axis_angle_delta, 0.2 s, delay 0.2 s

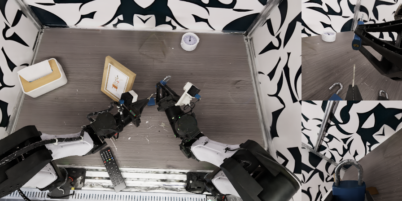R 335 -90 185, 92 40 4, 26 -52 -82, 37. L 288 -29 142, 68 -73 -12, -70 -68 20, 2. Camera 66 -47 777, 34 0 -94, 3 -100 1

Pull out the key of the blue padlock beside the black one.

right position: -0.5 1.1 -0.4; rotation: -0.17 0.25 0.95 4.0; gripper: 0.0
left position: 0.3 0.0 0.5; rotation: -0.43 -0.83 0.36 1.4; gripper: 0.0
